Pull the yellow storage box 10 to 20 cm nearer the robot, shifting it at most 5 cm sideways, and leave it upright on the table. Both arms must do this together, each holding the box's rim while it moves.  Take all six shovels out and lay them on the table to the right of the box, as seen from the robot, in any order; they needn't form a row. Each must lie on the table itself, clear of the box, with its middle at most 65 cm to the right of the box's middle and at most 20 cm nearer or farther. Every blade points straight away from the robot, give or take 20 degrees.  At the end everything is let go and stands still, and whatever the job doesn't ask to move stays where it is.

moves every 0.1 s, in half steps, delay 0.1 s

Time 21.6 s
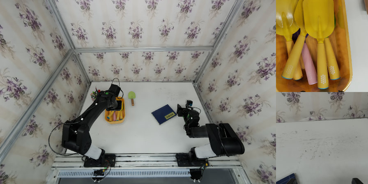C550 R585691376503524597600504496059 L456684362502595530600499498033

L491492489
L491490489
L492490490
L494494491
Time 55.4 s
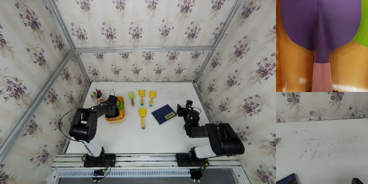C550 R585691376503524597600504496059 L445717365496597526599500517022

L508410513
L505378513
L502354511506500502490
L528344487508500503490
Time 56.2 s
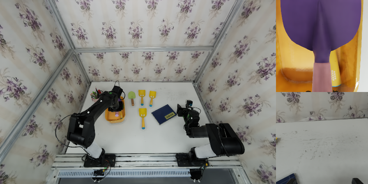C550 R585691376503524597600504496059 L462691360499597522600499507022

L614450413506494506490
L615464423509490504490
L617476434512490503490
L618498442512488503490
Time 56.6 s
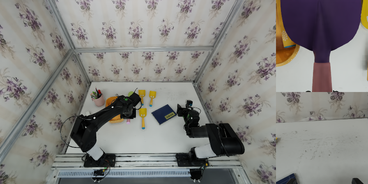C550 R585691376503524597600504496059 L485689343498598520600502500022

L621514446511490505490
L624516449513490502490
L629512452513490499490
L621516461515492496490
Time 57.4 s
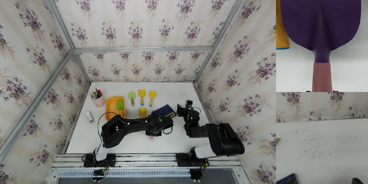C550 R585691376503524597600504496059 L522709322494598518600507495022

L517546518513490495490
L505538521513492495490
L507530522513494495490
L508510520513496495490
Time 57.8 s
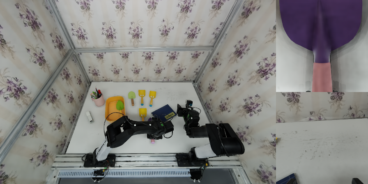C550 R585691376503524597600504496059 L523718323495598520600505498022

L507502514509496497490
L502500511507496500490
L500500510507496500490
L499498509506498502514
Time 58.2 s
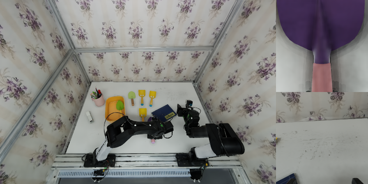C550 R585691376503524597600504496059 L524718323496598522600504498022

L499498509506498502512
L497498508506498502511
L497492508
L497488508
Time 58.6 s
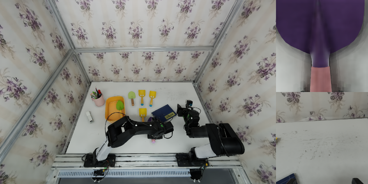C550 R585691376503524597600504496059 L524720324496597523600504499033

L498488506
L501466503
L503444499
L504406501501498498500
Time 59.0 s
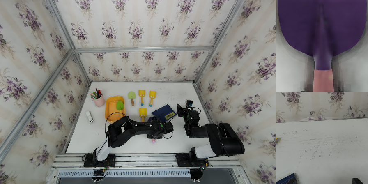C550 R585691376503524597600504496059 L523719324494597524600506500033

L508374503501496496500
L485344514503492495500
L458330523503488495500
L409358542504486498500
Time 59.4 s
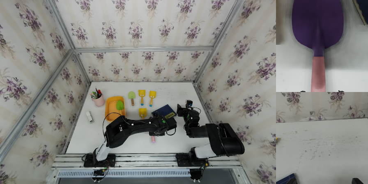C550 R585691376503524597600504496059 L525701326497597526600503502033

L373388564504484501500
L348432576503486502500
L344462578502492504500
L352480576502496504500
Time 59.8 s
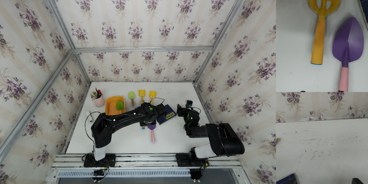C550 R585691376503524597600504496059 L503688338493596527599503516033

L364480580506500499500
L374478584506502494500
L377476586508502491500
L392476577508504491500
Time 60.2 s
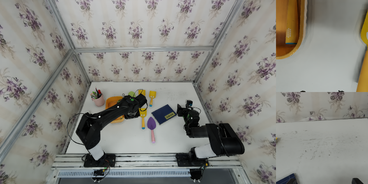C550 R585691376503524597600504496059 L477687352488596526597505525033

L408480568508508491500
L438482552507512490500
L456482543507512490500
L485482526507512490500
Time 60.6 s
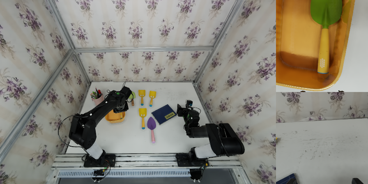C550 R585691376503524597600504496059 L461687361488596527596505528033

L503482514506512492500
L513482506506510492500
L514482505506508492500
L514482505507508490500
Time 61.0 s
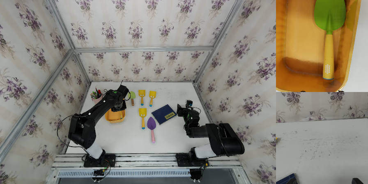C550 R585691376503524597600504496059 L460686362488596527597505525033

L514482505507506490500
L511484505506506492500
L507490504503502495500
L503496502
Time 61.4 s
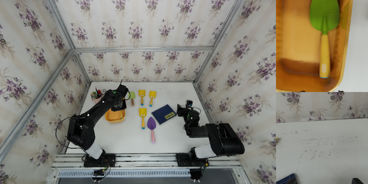C550 R585691376503524597600504496059 L462685362492595529597501523033

L502498504
hold
hold
hold
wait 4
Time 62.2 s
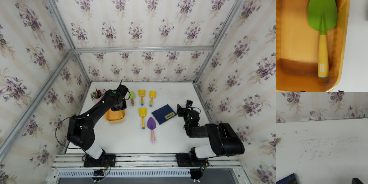C550 R585691376503524597600504496059 L462684362493595530597500522033

hold
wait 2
L492528512500498490500
L487554523502498479500
L479592534502496465500
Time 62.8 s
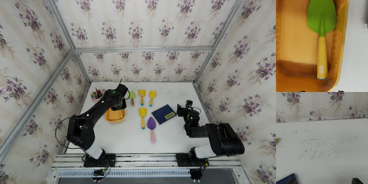C550 R585691376503524597600504496059 L460686365496595531597496525033

L485614540501498455500
L504610544505502457500
L521604543509506462500
L536590532508510474500
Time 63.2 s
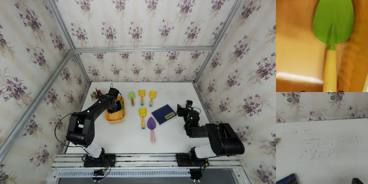C550 R585691376503524597600504496059 L454704369510595530593481532033

L539578524508510484500
L535564519507508490500
L529560510504506493500
L523542501503506495500
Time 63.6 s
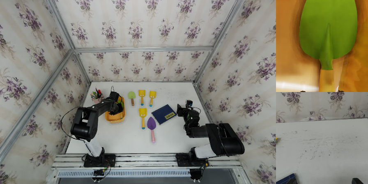C550 R585691376503524597600504496059 L458714373516593532592474529033

L518528495
L514518493
L514516490
L512518486
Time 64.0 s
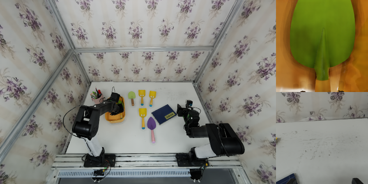C550 R585691376503524597600504496059 L459715374517592535592473527033

L510518485494502498500
L505514489496500499467
L502508494497500501467
L501502496498500499481
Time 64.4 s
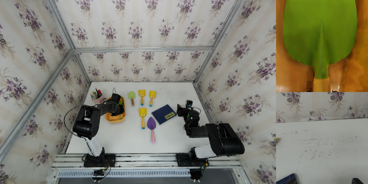C550 R585691376503524597600504496059 L460717372518593533592473527020

L501502496498500499481
L501502496498500499481
L501502496
L501502496
L501502496
L501502496
L501502496
L501502496
L499502497
L499502497
L492484497
L485466497
L485438497
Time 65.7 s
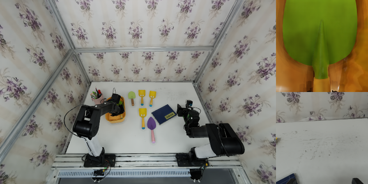C550 R585691376503524597600504496059 L460717372518593533592472527020

L486410500
L489378509
L492354519511502502490
L511346502510506507490
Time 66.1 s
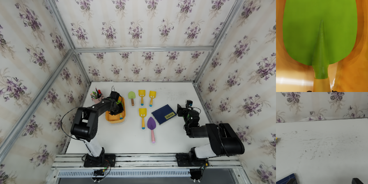C550 R585691376503524597600504496059 L460706371520594529592472528020

L526348479506510509490
L560386439502518516490
L586422411498524521490
L587484400498526525490
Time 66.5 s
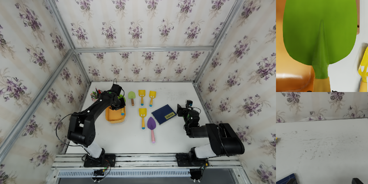C550 R585691376503524597600504496059 L471690364520594527595475517020

L575526411499522526490
L549556439503514524490
L532570464508510520490
L520570499514502512490
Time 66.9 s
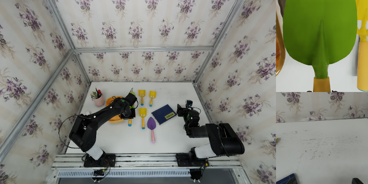C550 R585691376503524597600504496059 L483699346513598516599487502020

L516576516517498507490
L510564528518494502490
L510550536520494499490
L511534541521496497490
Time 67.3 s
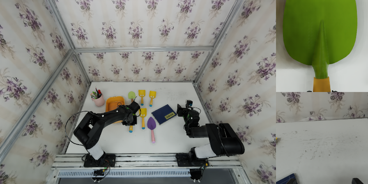C550 R585691376503524597600504496059 L483714343509599514600491502020

L512528539519496496490
L509512537518498498490
L504506527513498502490
L498502521509498504490
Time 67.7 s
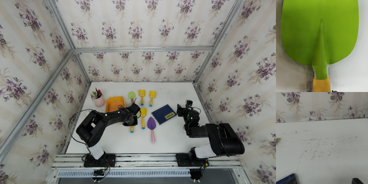C550 R585691376503524597600504496059 L485717347512597520599487502020

L496500517507498504490
L495500514507498504514
L494500513506498506514
L494500513506498506513
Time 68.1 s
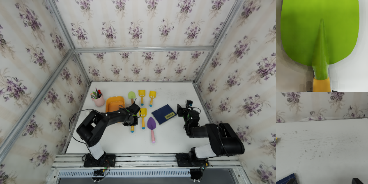C550 R585691376503524597600504496059 L485718347512597521599488502032

L497494512505498503500
L500492510
L502490508
L504490508
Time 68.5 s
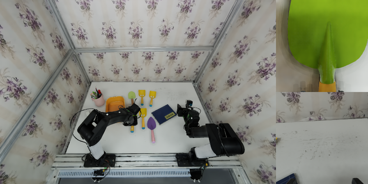C550 R585691376503524597600504496059 L484719348509597522599490503033

L506492506
L506492506
L505492503
L503494502
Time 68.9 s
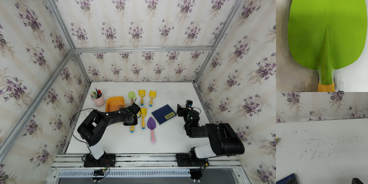C550 R585691376503524597600504496059 L485718348509597523599490503033

hold
L498480499
L496462499
L494434498
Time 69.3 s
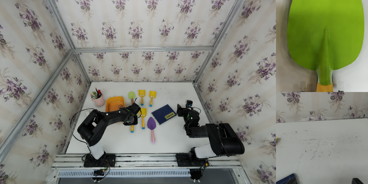C550 R585691376503524597600504496059 L485717349509597523599490503033

L491414496
L488398489500502500537
L483394479496502502537
L482404466492502504519
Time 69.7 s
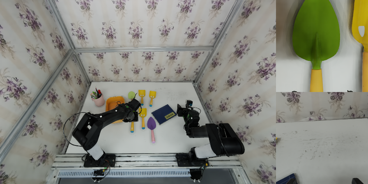C550 R585691376503524597600504496059 L486701350513596527599486502069

L484414456491502506500
L489440449490500508500
L491456448490500508500
L491478460491500506500
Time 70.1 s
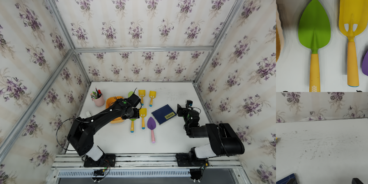C550 R585691376503524597600504496059 L487688346512596525599487502069

L488490475494498506500
L487496487
L491494492
L494494494
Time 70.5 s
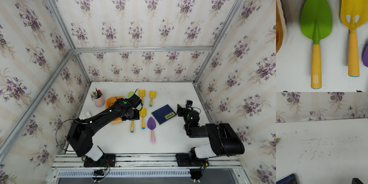C550 R585691376503524597600504496059 L486688344510597523599489503069

L496494495
L496494495
L498494496
L498496499
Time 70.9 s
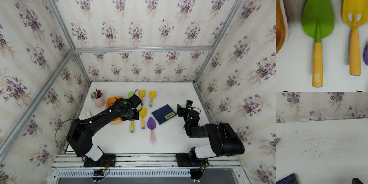C550 R585691376503524597600504496059 L485687343510597523599489503069

hold
hold
hold
hold
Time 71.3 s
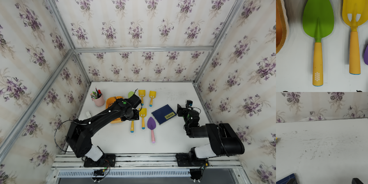C550 R585691376503524597600504496059 L485687343510597523599489503069

hold
hold
hold
hold
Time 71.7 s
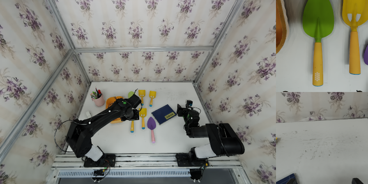C550 R585691376503524597600504496059 L485687343510597523599489503069

hold
hold
hold
hold
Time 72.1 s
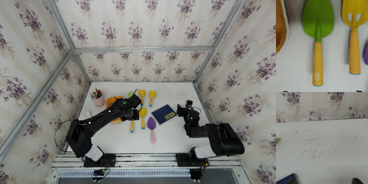C550 R585691376503524597600504496059 L485687343510597523599489503069

hold
hold
hold
hold
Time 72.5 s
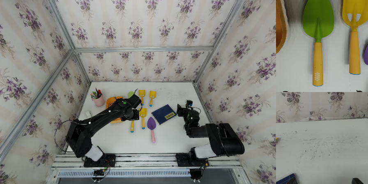C550 R585691376503524597600504496059 L485687343510597523599489503069

done
